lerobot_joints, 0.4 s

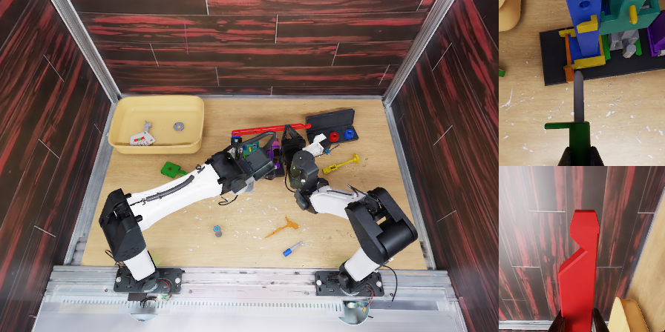R joints 32 94 39 55 25 89, 422 -119 218, 99 13 0, 0 -2 -100, 20. L joints -57 99 88 -65 -29 -52, 271 45 181, 51 9 -85, 1 -99 -10, 14. Camera -137 -15 981, 49 2 -87, 2 -100 -1
{"right_j1.pos": 31.8, "right_j2.pos": 94.0, "right_j3.pos": 39.2, "right_j4.pos": 55.2, "right_j5.pos": 24.6, "right_j6.pos": 88.7, "right_grip.pos": 21, "left_j1.pos": -57.0, "left_j2.pos": 98.8, "left_j3.pos": 88.2, "left_j4.pos": -65.5, "left_j5.pos": -28.5, "left_j6.pos": -52.1, "left_grip.pos": 15}

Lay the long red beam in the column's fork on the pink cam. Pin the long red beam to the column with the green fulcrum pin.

{"right_j1.pos": 31.8, "right_j2.pos": 94.0, "right_j3.pos": 39.2, "right_j4.pos": 55.2, "right_j5.pos": 24.6, "right_j6.pos": 88.7, "right_grip.pos": 0, "left_j1.pos": -57.4, "left_j2.pos": 100.7, "left_j3.pos": 88.2, "left_j4.pos": -57.5, "left_j5.pos": -35.4, "left_j6.pos": -57.6, "left_grip.pos": 0}
